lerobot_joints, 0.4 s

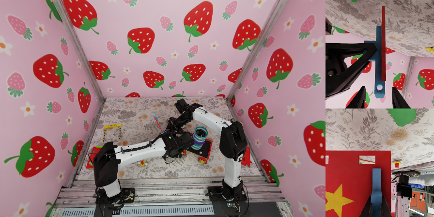R joints 32 115 97 -57 -43 96, 308 21 150, -19 69 -70, -88 -44 -18, 12. L joints -67 97 80 -57 -57 90, 270 41 204, 83 20 -52, -39 88 -28, 36. Camera -132 66 863, 67 -2 -74, -2 -100 1
{"right_j1.pos": 32.3, "right_j2.pos": 114.9, "right_j3.pos": 96.9, "right_j4.pos": -57.0, "right_j5.pos": -43.1, "right_j6.pos": 96.4, "right_grip.pos": 12, "left_j1.pos": -66.9, "left_j2.pos": 97.4, "left_j3.pos": 80.4, "left_j4.pos": -56.5, "left_j5.pos": -57.0, "left_j6.pos": 89.9, "left_grip.pos": 37}

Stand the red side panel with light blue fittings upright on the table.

{"right_j1.pos": 32.3, "right_j2.pos": 114.9, "right_j3.pos": 96.9, "right_j4.pos": -57.0, "right_j5.pos": -43.1, "right_j6.pos": 96.4, "right_grip.pos": 0, "left_j1.pos": -65.2, "left_j2.pos": 96.5, "left_j3.pos": 77.6, "left_j4.pos": -51.3, "left_j5.pos": -56.2, "left_j6.pos": 93.5, "left_grip.pos": 36}
